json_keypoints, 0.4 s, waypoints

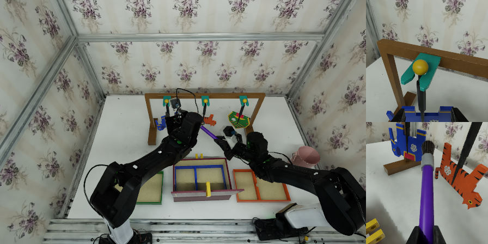R 343 -102 158, 71 63 -30, 69 -72 11, 15. L 435 83 251, 94 25 -22, 26 -97 2, 46. Camera -109 95 891, 61 -6 -79, -10 -99 0
{"right": {"points": [257.3, -178.0, 194.3, 330.9, -89.5, 156.2, 354.6, -114.4, 159.9]}, "left": {"points": [321.6, 54.0, 277.0, 443.4, 51.7, 251.7, 426.6, 115.1, 250.2]}}

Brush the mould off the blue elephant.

{"right": {"points": [256.8, -178.5, 195.5, 335.4, -95.7, 157.3, 349.1, -110.1, 159.4]}, "left": {"points": [349.8, 67.3, 266.6, 465.4, 64.5, 220.7, 448.6, 128.4, 221.9]}}
